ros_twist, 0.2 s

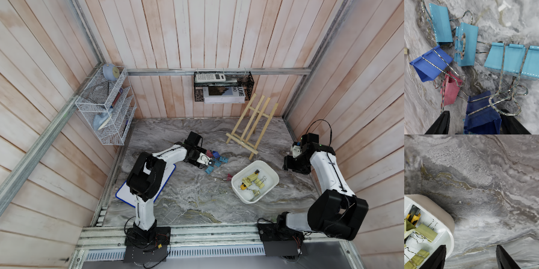R 255 -392 131, 20 -4 -98, -26 -97 -1, 60. L 378 47 46, 27 -44 -86, -76 45 -47, 55. Camera -121 65 884, 63 -2 -78, -3 -100 0

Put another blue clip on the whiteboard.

right_twist: {linear: {x: -0.019, y: -0.154, z: 0.021}, angular: {x: 0.01, y: 0.04, z: -0.67}}
right_gripper: {position: 0.061}
left_twist: {linear: {x: 0.000, y: 0.000, z: 0.000}, angular: {x: 0.01, y: -0.01, z: 0.00}}
left_gripper: {position: 0.055}
